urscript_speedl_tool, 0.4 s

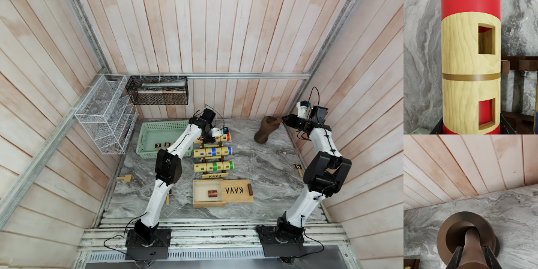R 475 668 664, -31 49 82, 89 45 7, 22. L 59 776 607, 33 88 33, 10 31 -94, 46. Camera 904, 0 77 63, 100 0 0

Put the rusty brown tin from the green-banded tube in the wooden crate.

speedl(in_tool([-0.008, -0.001, 0.001, 0.00, 0.00, 0.00]), a=5) # right
rq_move(226) # right
speedl(in_tool([0.000, 0.000, 0.000, 0.00, 0.00, 0.00]), a=5) # left
rq_move(161) # left
